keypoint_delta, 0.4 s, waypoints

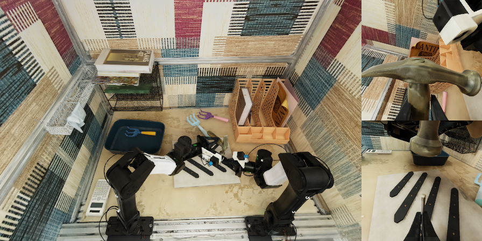R 211 788 403, -93 15 32, 31 -8 95, 4. L 164 671 447, 92 0 40, 10 97 -23, 24. Camera 885, -1 76 65, 100 1 0

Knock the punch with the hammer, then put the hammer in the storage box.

R501488499503501509501502500 L475488488495480510500526499
